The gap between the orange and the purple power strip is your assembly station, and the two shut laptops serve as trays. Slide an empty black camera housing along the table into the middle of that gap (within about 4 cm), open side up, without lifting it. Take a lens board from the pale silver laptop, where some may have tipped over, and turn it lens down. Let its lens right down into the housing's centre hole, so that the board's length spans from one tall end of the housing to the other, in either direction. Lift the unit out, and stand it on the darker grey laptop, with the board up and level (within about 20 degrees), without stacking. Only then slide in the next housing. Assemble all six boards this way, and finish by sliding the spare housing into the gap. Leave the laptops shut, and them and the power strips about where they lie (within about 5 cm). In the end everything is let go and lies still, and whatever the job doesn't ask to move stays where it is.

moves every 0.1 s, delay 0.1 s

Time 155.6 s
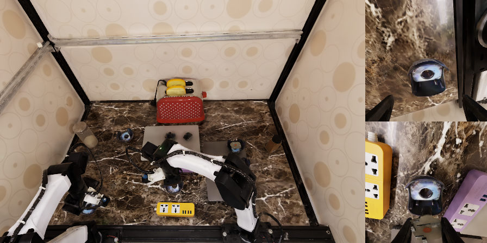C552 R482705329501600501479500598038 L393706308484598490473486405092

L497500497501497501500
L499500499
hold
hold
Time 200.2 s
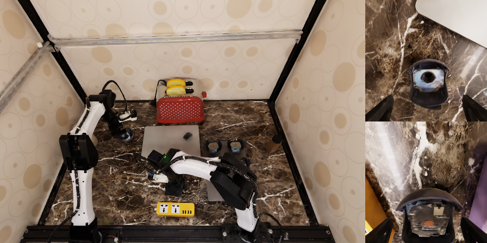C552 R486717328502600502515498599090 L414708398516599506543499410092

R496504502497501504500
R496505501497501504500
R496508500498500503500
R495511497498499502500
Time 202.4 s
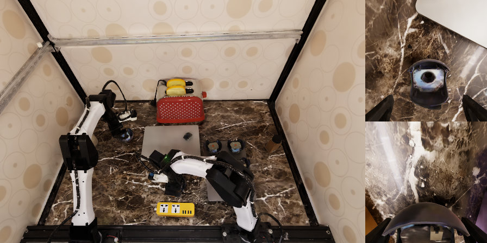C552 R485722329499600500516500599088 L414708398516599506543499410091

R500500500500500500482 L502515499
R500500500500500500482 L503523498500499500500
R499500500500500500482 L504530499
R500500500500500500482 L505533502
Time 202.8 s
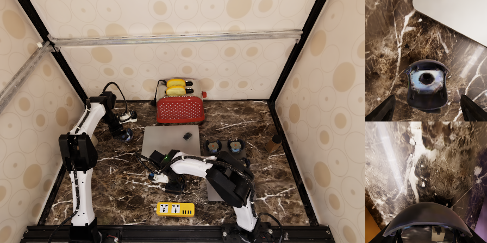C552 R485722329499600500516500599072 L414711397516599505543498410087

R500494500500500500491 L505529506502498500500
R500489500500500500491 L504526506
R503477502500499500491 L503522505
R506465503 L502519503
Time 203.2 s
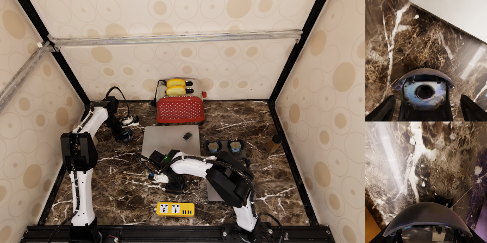C552 R485722328500600499515501599072 L415718397516598506544498410087

R515461510501497501490 L502514502
R526460515502496502490 L502512500
R525468512502496502490 L502512499
R529479512501495501490 L501512498
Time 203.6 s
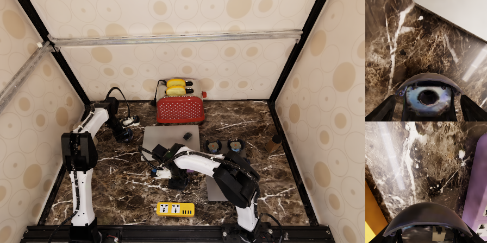C552 R490715332500600499514501599072 L415719398516598508544500410087

R535489511500494500490 L501512497
R542494513500494499490 L501511497
R544493516501494500490 L500509498
R541491517502493502490 L500507499
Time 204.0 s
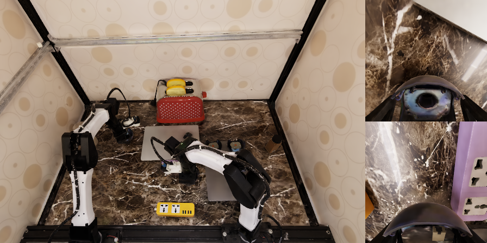C552 R501713336501600498512502599072 L415721398516598508545500410087

R540492517503492502490 L499506499
R525492513503493502490 L499506498
R524493514503492502490 L499506498
R527494516503492502490 L499506498
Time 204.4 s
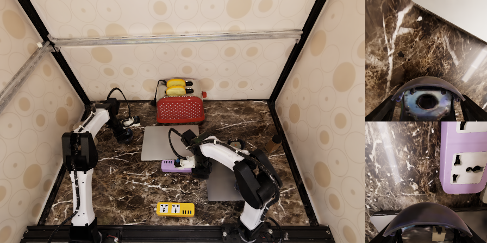C552 R514714341501600497509503600072 L415721398516598508545500411087

R535494517503493502490 L499505499
R528493513503494502490 L499505499
R521494511503493502490 L500503499
R517496510503493501490
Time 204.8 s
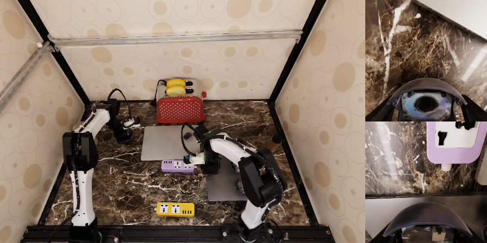C552 R524714346501600497506503600072 L415722398516598507545499411087

R518498510503494501490
R518498509503496501490
R511497505503496501490
R507499504502497501490
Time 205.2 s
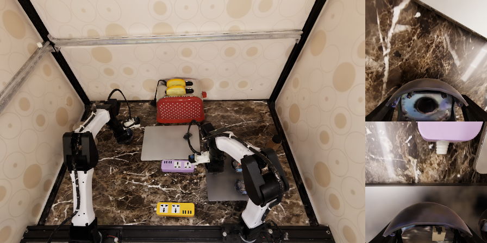C552 R529715348500600498502502600072 L415722397516598507545499411087

R504501503502498501490
R505502504
R505504503
R504503502
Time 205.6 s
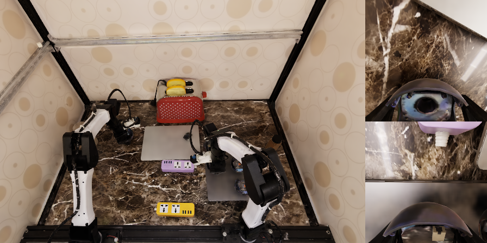C552 R531717349500600499500501600072 L415722397516598507545499411087

R502505501
R501507500
R500505500
R501503500
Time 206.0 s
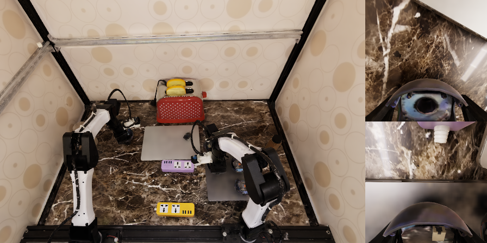C552 R532718350499600499499501600072 L415722397516598507545499411087

hold
hold
hold
R500500501501500500516 L500500500500500500495
R500499501501500500516 L500500500500500500495
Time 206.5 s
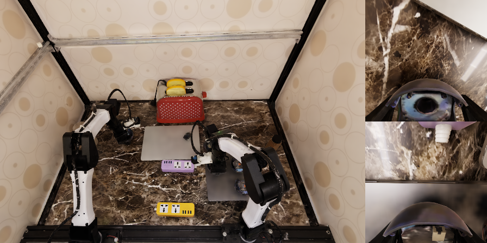C552 R532719350499600499499501600073 L415722397516598507545499411086

R500492500500500500512 L500499500500500500491
R501485499 L500499500500500500491
R500473500501501502500 L500499500500500500491
R499461502502502504500 L500499500500500500491
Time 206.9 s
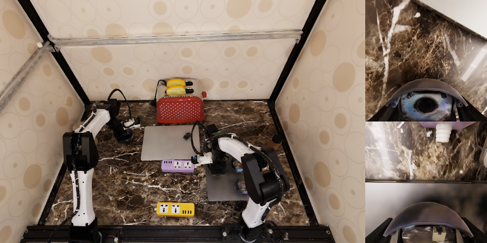C552 R532718349499600499499501600086 L415722397516598507545499411074

R498456502504504510500 L500499497500500500491
R497456501505506514500 L500498494500500500491
R496464499506507519500 L500499487500501500495
R494469499506508521500 L501499480499501500495
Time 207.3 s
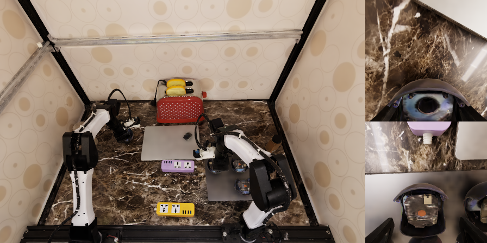C552 R532708351491600504505497600086 L415722397516598508545500411071

R491473500507508523500 L501499467498501500495
R490476500507508524500 L502499457497502500506
R488478501507507524500 L503500449497502500500
R488478503508507523500 L504499450498502500500
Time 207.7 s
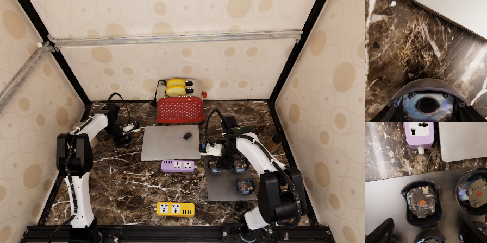C552 R533702351472596510515494599086 L416722389516598508544500410072

R488479504507506520500 L504499459
R488479505507507520500 L506498460499502500500
R489478506507507520500 L507498460
R490479505507507519500 L506498461499502500500
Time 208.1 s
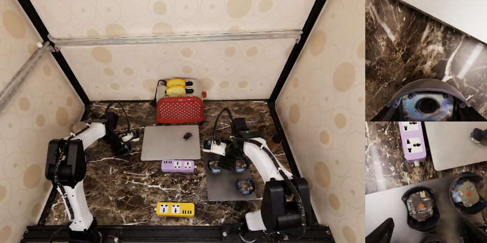C552 R532698351457588518524492597086 L417722375516598507542500409072

R490477505507507519500 L509498459
R490476505508507520500 L510497460499502500500
R491477505507506518500 L510497462
R491476505508507519500 L514497462
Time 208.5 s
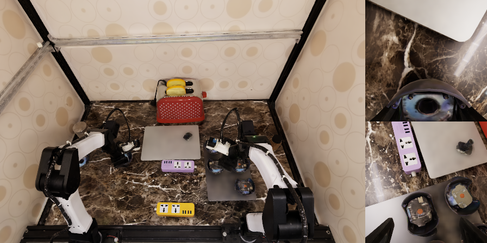C552 R531695352445580526533492594086 L420723362516599506540499408072

R491475506508507520500 L516497462500501499500
R492476505508506519500 L516497466
R492474507508506519500 L521497468
R491473507509507520500 L526497470501500499500
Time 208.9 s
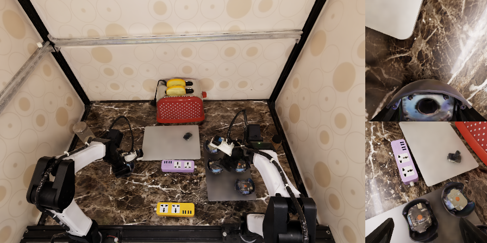C552 R530691352436569534541493591086 L425723350515599505538499407072

R492475506508506519500 L525496474
R492473506509506519500 L528497474500500498500
R493471508509507520500 L530497477
R494473507509506518500 L529496480
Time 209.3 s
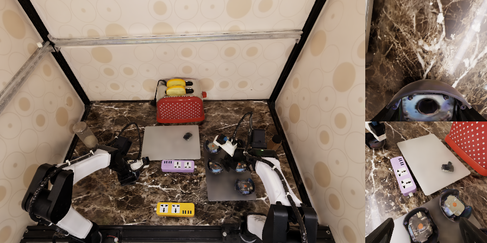C552 R529688353429557542549496587086 L433723341515599504535498406072

R494472507509506518500 L533496481501499498500
R495471508509505517500 L536496483
R495473507509505516500 L533496486502498498500
R496475506508504513500 L535496489502498498500
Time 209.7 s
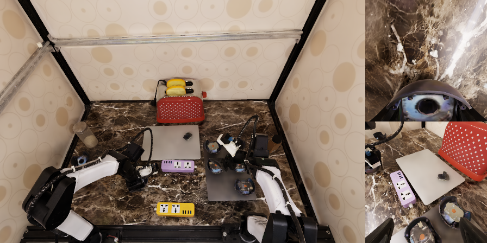C552 R529685354425544550556500583086 L444723333514599502532497405072

R496476506508503511500 L536497493503497498500
R497478506507502508500 L534496497503497498500
R498481505506501506500 L541496501503497497500
R499484503505500504500 L545496504503498497500
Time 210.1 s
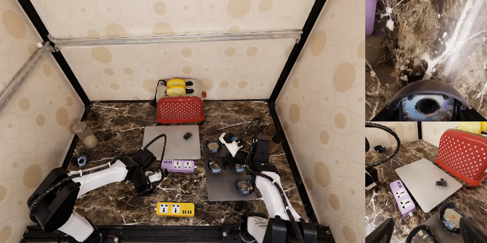C552 R528682355424535554559503581086 L454723328514599502531498405072

R499486502505500503500 L542496505503498497500
R498487501505499502500 L545496506503498497500
R498488500505499502500 L543496507502498497500
R498490500504499501500 L543497508502499496500
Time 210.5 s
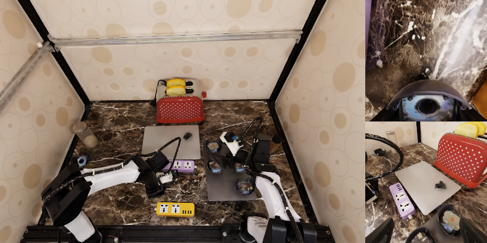C552 R528680355423533555559503581086 L466723327513599502530498405072

R499493500 L530497507502499497500
R499498500 L524497506502498497500
L524497506502499497500
L526497506502499497500
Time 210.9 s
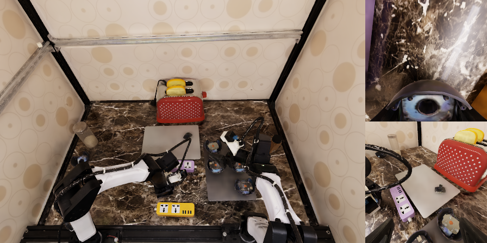C552 R528678355423531555558501581086 L474723327513599502530498405072

L524497507502500497500
L521497506502500496500
L519497506502500496500
L519497506502500496500
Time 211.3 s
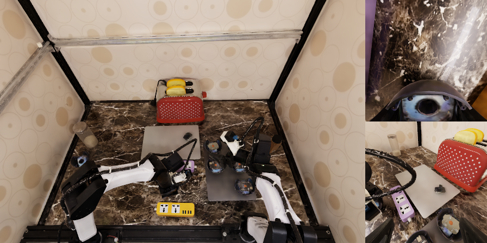C552 R528678355423531555559501581086 L478723327513599503530499405072

L520497506502500496500
L520497506502500496500
L517497506502500496500
L514497506502500496500
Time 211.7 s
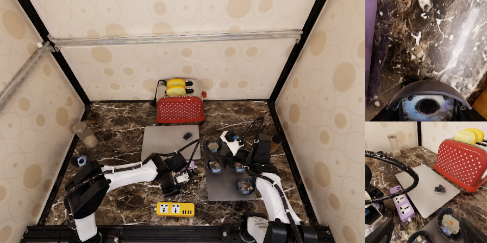C552 R528678355423531555559501581086 L481723327513599503530499405072

L512497506501500496500
L512497506501500497500
L511497506501500497500
L511497505501500496500
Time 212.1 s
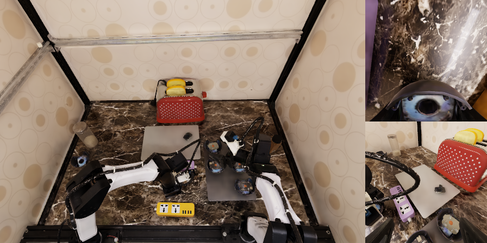C552 R528678355423531555559501581086 L482723328513599503530499405072

L508497504501500497500
L506497502
L504498502
L502499501
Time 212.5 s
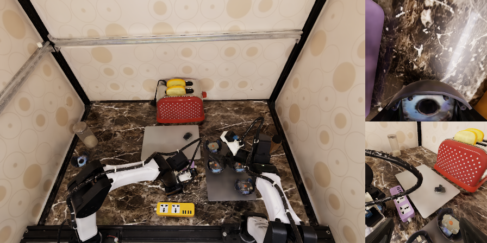C552 R528678355423531555559501581086 L484722329515599504530499405072

hold
hold
hold
L499500500500500500522
L499499499500500500522
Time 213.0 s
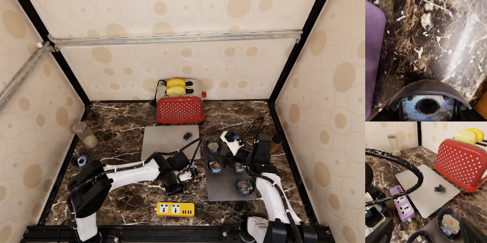C552 R528678355423531555559501581086 L485722329516599504530499405072

L499493500500500500514
L499486500
L497470503501499499500
L493457505501497498500
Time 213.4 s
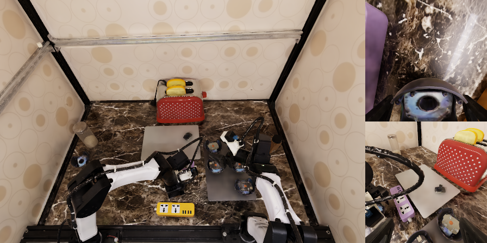C552 R528678355423531555559501581086 L485721329516599504530499405092

L487444512503494496500
L482437519505490493500
L481446530506488492500
L483459535505487493500
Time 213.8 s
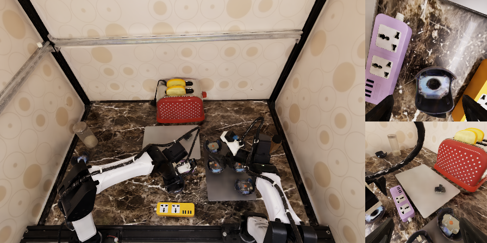C552 R528678355423531555559501581086 L484706334521597509535501406092

L488474530504489495500
L495483532503490495500
L500488536504490494500
L503491542504489493500
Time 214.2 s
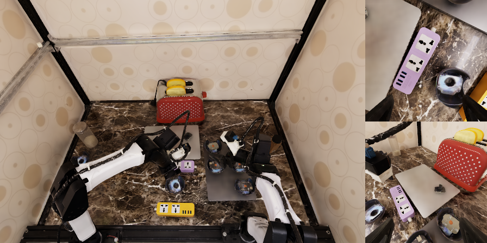C552 R528679355423531556559501581086 L482698344527595516545503411092

L505497546505489493500
L507498547505489493500
L509497547506489492500
L511498549506489491500
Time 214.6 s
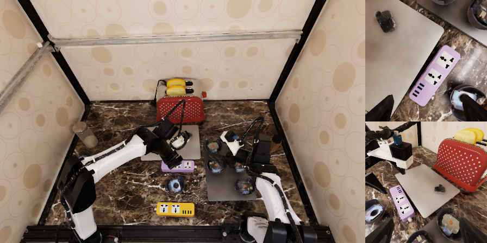C552 R528679355423531556559501581086 L484697357530593523555503416092

L513501549507488491500
L513503548507489491500
L515507547507488491500
L516508547507488491500
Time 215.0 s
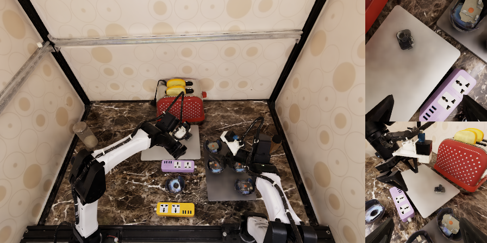C552 R528678355423531556559501581086 L488699370534589530563502423092

L516508547508488491500
L510503536507490493500
L507502533507491494500
L506499532507491495500
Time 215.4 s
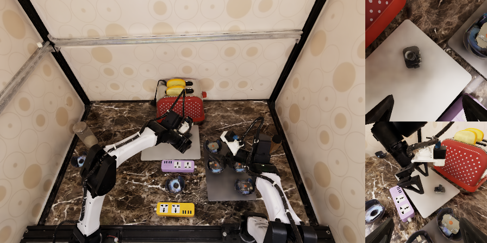C552 R528678355423531556559501581086 L494704379537586535569500428092

L506500533507491495500
L503502530506492496500
L501503526505493497500
L499500523505494497500
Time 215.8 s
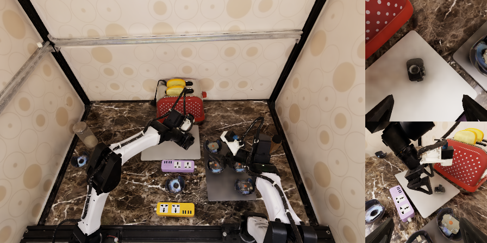C552 R528678355423531556559501581086 L497705386539583540573498432092

L499499521505494498500
L499498520505494498500
L499499521505494498500
L499500520505495498500
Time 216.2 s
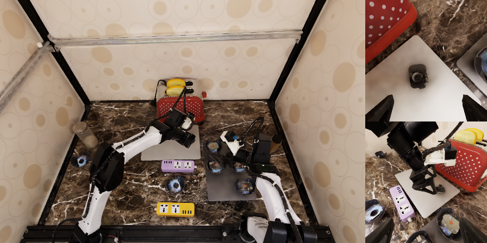C552 R528678355423531556559501581086 L498706389540582542575497434092

L498501519505495499500
L497499517505495499500
L496498515504496499500
L495497513504496499500
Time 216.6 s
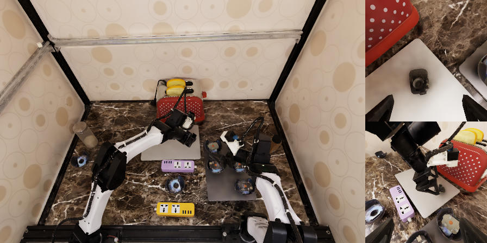C552 R528678355423531556559501581086 L499707391540581544576497435092

L495497512504497500500
L494497512504497500500
L494498512504497500500
L495498510503497500500
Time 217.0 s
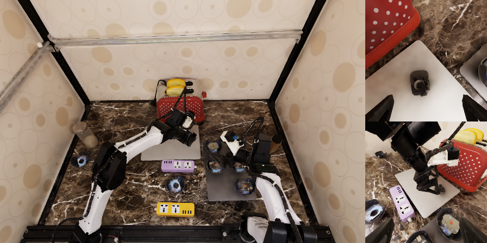C552 R528678355423531556559501581086 L499707392540580545577498436092

L496499507
L498501503
hold
hold
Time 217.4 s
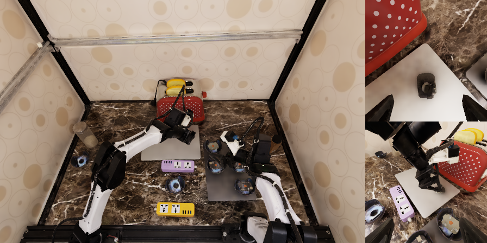C552 R528678355423531556559501581086 L498706394539579548578499438092

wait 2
L503508502500501500491
L504514504500501500491
L505517505500501500482
L504512504500501500482
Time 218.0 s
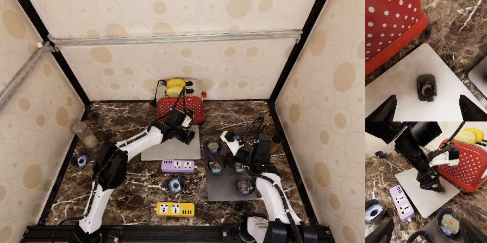C552 R528678355423531556559501581086 L498710395538579548578499438081

L505506505500501499482
L505501506501501499482
L505501506501500499482
L504504504501500499488
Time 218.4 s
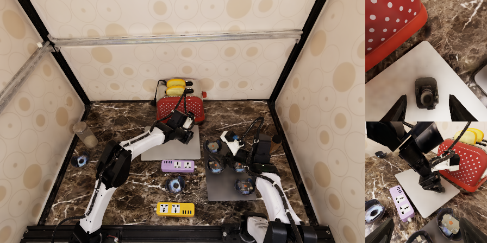C552 R528678355423531556559501581086 L499713396538579547578499438053

L503507503500501499495
L503507504
L503506503
L502502503
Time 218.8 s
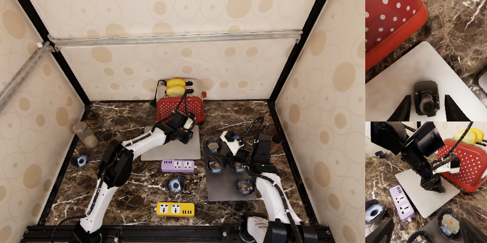C552 R528678355423531556559501581086 L500716397538579547578499438045

L502498502
L502496502
L502496501
L501497501
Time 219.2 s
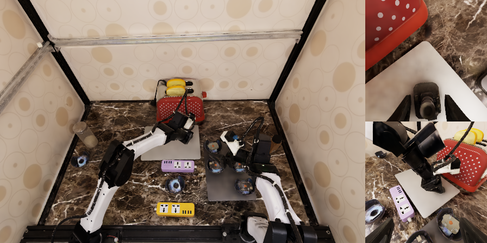C552 R528678355423531556559501581086 L500717397538579547578499438045

L500498501
L500498501
hold
hold
L502499499
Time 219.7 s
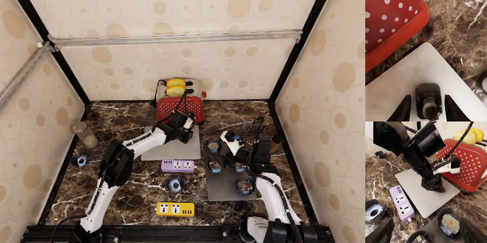C552 R528678355423531556559501581086 L500716398538579548579499438045

L502499499
L501500499
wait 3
R498499500501500500491 L500501499500500501491
R496499499503500499491 L500501499500500501491
R494498499505501498492 L500501499500500501482
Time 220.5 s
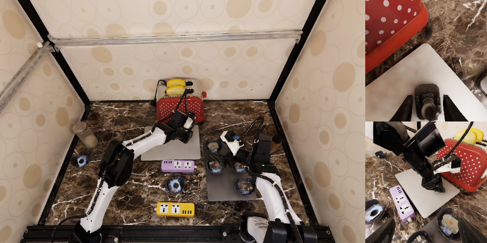C552 R528678355423531556559501581081 L500716398539579548578499438039

R491497497507501498500 L500501499500500500482
R488499496508501497500 L500501499500500500482
R487501496509502497500 L500501499500499500486
R485501497510503496500 L500497499499499500488
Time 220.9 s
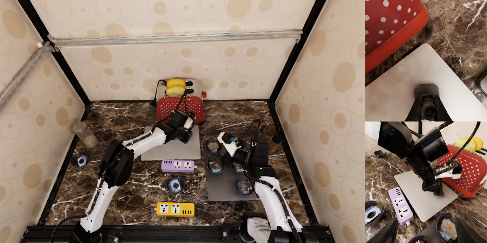C552 R525676355423529557558494581075 L500716398539579548578499438016

R485499497512504496500 L500492499499499500489
R485497498513504496500 L499483497495499497494
R486497499514505495500 L498474496491498494494
R486497500515505495500 L495468490486497490494
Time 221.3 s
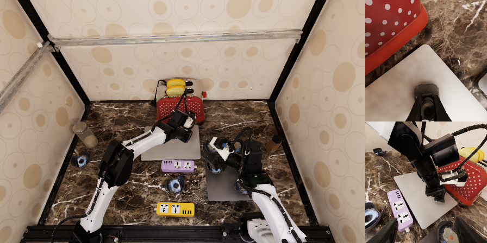C552 R518675352424525560557480580075 L501714398539579547578498438015

R486497500515506495500 L489465485481496487490
R487496501516506495500 L483466477477496486490
R487495501517506495500 L482459472477496484490
R487494501518506495500 L484450469478496482490
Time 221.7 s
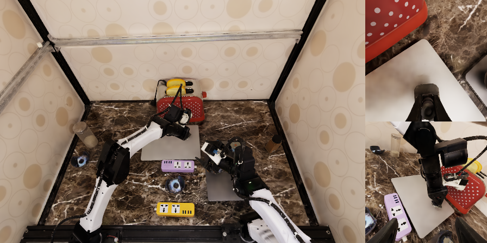C552 R512675350425522563556469577075 L499711396544582536579483441015

R487493501518506495500 L485447466478497481490
R488492501518506495500 L484454463477497482490
R489491501518507495500 L483462461475497483490
R488493501518507495500 L482466460474497483490
